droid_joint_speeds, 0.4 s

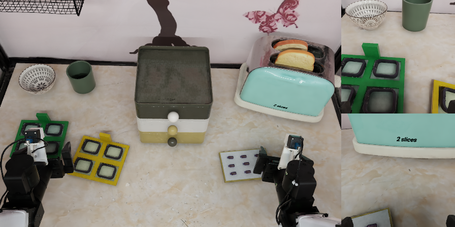R joints 3 91 21 46 9 6, 382 -311 75, 91 -11 -41, -13 -99 -2, 95. L joints 2 91 22 46 -1 -2, 388 320 81, 91 5 -40, 6 -100 1, 94. Camera 5 0 867, 54 -1 -84, 1 -100 2

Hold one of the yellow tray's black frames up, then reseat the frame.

[0.13, -0.20, -0.05, -0.26, 0.03, 0.01, 0.25, -0.19, -0.16, -0.09, -0.15, -0.05, -0.02, 0.13]
